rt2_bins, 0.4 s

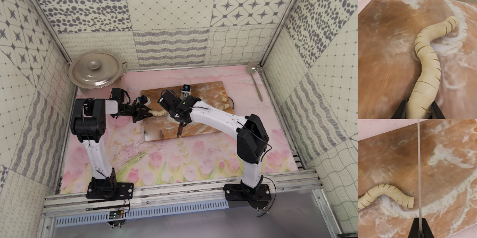R 335 -20 150, 62 -13 -77, -18 -98 2, 3. L 389 159 35, 22 -85 -48, -97 -25 0, 26. Camera -185 20 944, 51 -1 -86, 1 -100 2

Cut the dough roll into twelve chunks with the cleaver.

0 128 128 128 128 128 128 255 128 128 128 128 128 128 183
